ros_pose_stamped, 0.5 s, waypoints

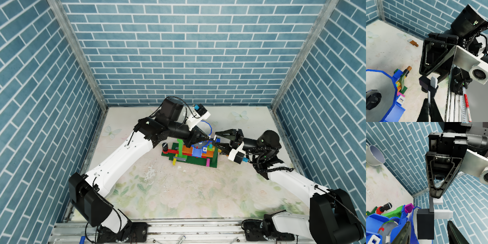R 274 -79 309, 20 98 8, 40 -15 90, 46. L 265 -33 335, 9 -87 -48, -90 -28 34, 4. Camera -126 62 903, 64 -1 -77, -1 -100 1
right_pose: {position: {x: 0.2742, y: -0.0791, z: 0.3093}, orientation: {x: -0.213, y: -0.645, z: -0.729, w: 0.089}}
right_gripper: {position: 0.0459}
left_pose: {position: {x: 0.2652, y: -0.0326, z: 0.3355}, orientation: {x: 0.741, y: -0.439, z: 0.302, w: 0.409}}
left_gripper: {position: 0.0041}

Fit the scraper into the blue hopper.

right_pose: {position: {x: 0.2658, y: -0.1184, z: 0.3061}, orientation: {x: -0.216, y: -0.644, z: -0.728, w: 0.088}}
right_gripper: {position: 0.0465}
left_pose: {position: {x: 0.2638, y: -0.0327, z: 0.3387}, orientation: {x: 0.739, y: -0.439, z: 0.306, w: 0.410}}
left_gripper: {position: 0.0000}
